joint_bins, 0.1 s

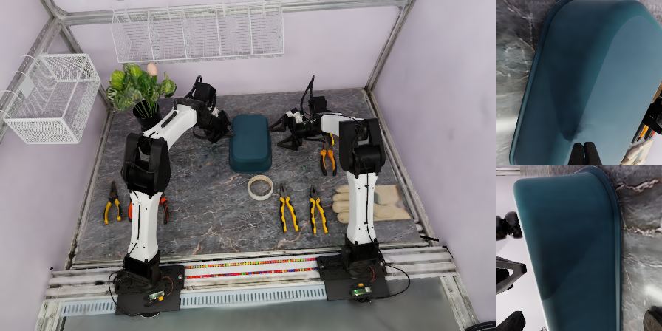R joints 4 132 91 -23 -60 31, 479 -125 48, 16 88 -45, -13 -43 -89, 87. L joints -21 129 109 -44 27 -48, 471 43 89, 19 -56 -80, 29 -75 59, 0. Camera -178 8 898, 53 -2 -85, -6 -100 -1

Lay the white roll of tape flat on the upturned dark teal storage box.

128 128 128 129 128 129 255 128 128 128 128 128 128 0
